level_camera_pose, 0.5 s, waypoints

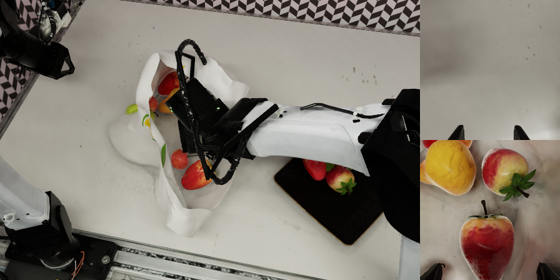R -9 620 421, -10 78 62, 99 -1 17, 76. L -326 565 550, 18 87 45, 93 0 -37, 39. Camera 690, -1 84 54, 100 1 0
R498655355490578562599499517076 L419641388518587545593500463039

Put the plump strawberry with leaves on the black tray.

R496667364490578562598499517076 L419641388518587545593500463040
